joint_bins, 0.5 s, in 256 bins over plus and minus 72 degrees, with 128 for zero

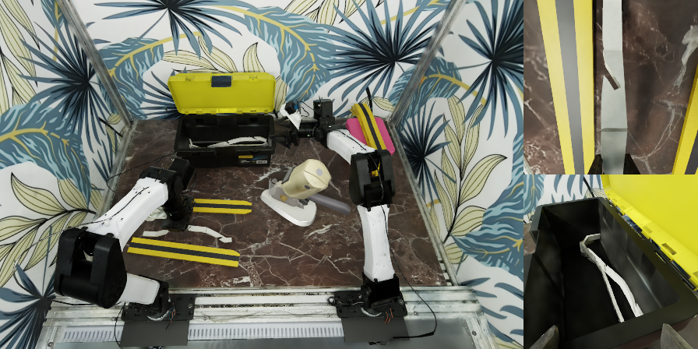R joints 10 138 111 -7 -59 -28, 558 -48 141, 26 92 -29, 96 -28 -4, 76. L joints -15 81 57 -67 0 -99, 212 245 91, -4 0 -100, 99 -12 -4, 14. Camera -140 24 891, 56 -2 -83, -2 -100 1

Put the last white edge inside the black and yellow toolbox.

128 128 128 128 128 128 223 126 144 189 105 122 118 0
